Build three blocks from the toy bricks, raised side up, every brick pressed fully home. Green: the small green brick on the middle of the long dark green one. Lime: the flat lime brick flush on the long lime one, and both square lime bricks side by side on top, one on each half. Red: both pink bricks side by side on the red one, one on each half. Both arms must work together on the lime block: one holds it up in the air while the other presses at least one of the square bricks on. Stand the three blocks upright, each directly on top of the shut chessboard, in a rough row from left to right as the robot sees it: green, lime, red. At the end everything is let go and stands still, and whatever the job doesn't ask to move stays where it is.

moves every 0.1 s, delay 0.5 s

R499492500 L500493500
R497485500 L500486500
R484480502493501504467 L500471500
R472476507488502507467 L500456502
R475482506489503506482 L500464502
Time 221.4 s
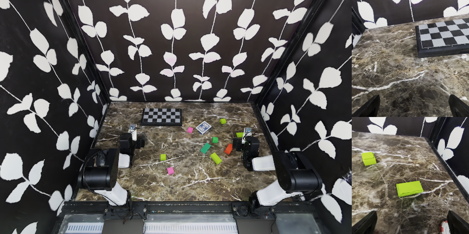C550 R608706381528548583596484477093 L444709381496547588599512497093

R475496499483506507500 L500483499
R474511491476507508500 L500505495495500500500
R466508494474508509500 L501509495494500500500
R461507497474508510500 L500504497497500500500
R463512492472509510500 L500502498
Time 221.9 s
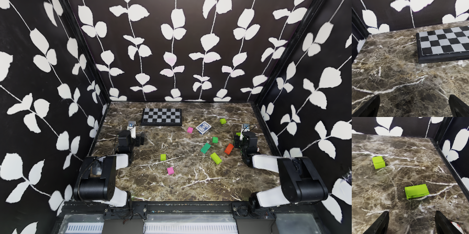C550 R600697386523553582597488481061 L444697383496543590599513498093

R464515489470509509500
R467516487472508509500 L501497501
R469515487475507509500 L500496501
R475515485478506507500 L500496501
R485511486484505505500 L501496502
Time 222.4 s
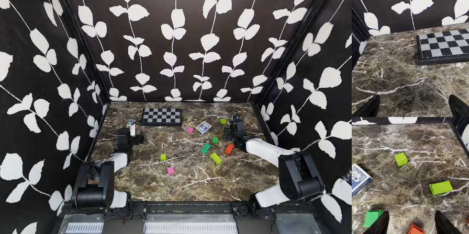C550 R584698388517574565598494480061 L444699381496547588599512497093

R490512488487503503500 L500495502
R494512491490503503500 L500496502
R493512495492502502500 L500496502
R493511497493502502500 L500498501
R494509498494501502500
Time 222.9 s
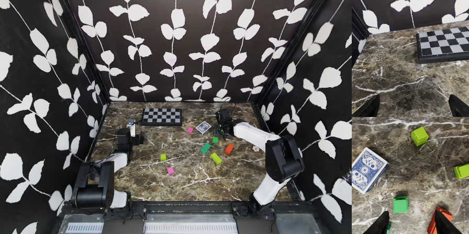C550 R572704388512590542597498475061 L444699381497548588599512497093

R493507499495501502500
R493506499496501502500
R494506499496501501500
R495505499496501501500
R496502499497501501500
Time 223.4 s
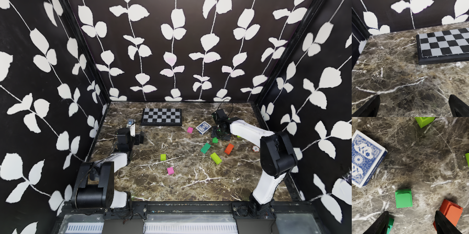C550 R571709386511594533596499473061 L444699381497548588599512497093

R497500499
R498499499
R498499499
R498499500
R499499500
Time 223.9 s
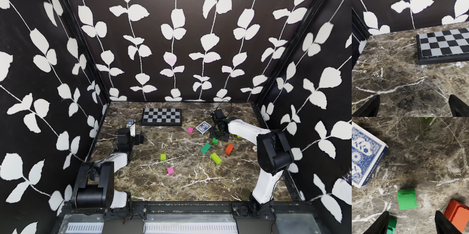C550 R569712386509595529596500472061 L444699381497547588599512497093

hold
R500501498
hold
hold
hold
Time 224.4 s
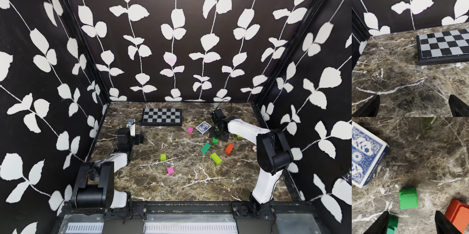C550 R569711386508595529596500471061 L444698382497547588599512497093

hold
R500509502500496499500
R499516504500493499500
R498521505501491499500
R499518503501493500500
R500516501501494500500
R500513502501495500500
R501514502501496500500
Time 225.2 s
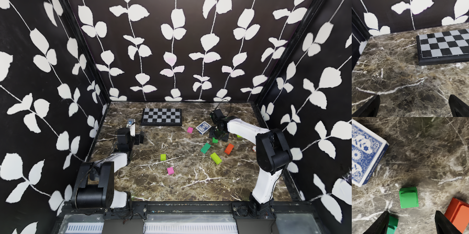C550 R568713386509596528596499473061 L444698382497547588599512497093

R501515501500496500500
R502515499500497500500
R502514499500497500500
R502514499
R502511499
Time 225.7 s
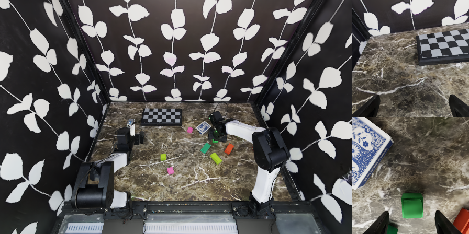C550 R567718387507595529598499479061 L444698382497547588599512497093

R502509499
R502507498
R502506498
R503506497
R503506497
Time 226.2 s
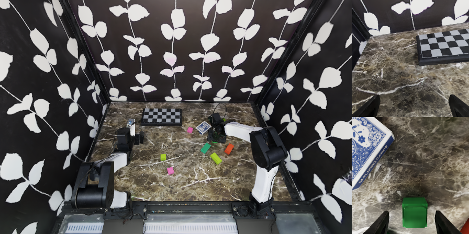C550 R567721388506596529598499481061 L444698382497547588599512497093

R503505497
R502502500
hold
hold
hold
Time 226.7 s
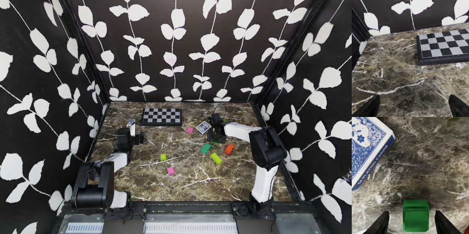C550 R567722387506596529598499482061 L444698382497547588599512497093

hold
hold
R500500500500500500460
R500500500500500500460
R500500500500500500475
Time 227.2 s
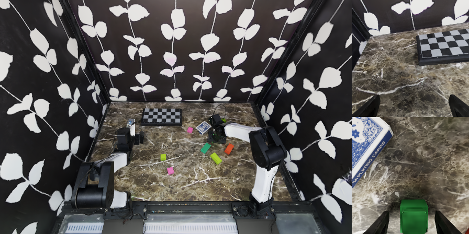C550 R567723387506595529598499482061 L444698382497547588599512497093

R500500499500500500487
R500500499500500500487
R500500500500500500487
hold
hold
hold
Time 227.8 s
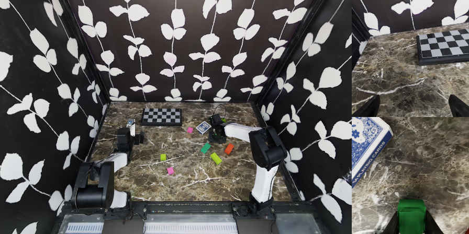C550 R567723387506595529598499482031 L444698382497547588599512497093

hold
R500492500
R500484500
R495469495500506500490
R489455490500513500490
R479452484502519500490
R471452478504522500490
R476463477503521499490
R482472476502522499490
R487476480503522498490
R488478482503520498490
R488479485504518498490
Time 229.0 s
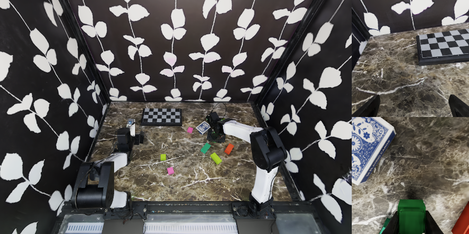C550 R561715383509596526596499471031 L444698382497547588599512497093

R492482490503513498490
R497489492503512498490
R500494494503511497490
R499497494502510497490
R498499494502508497490
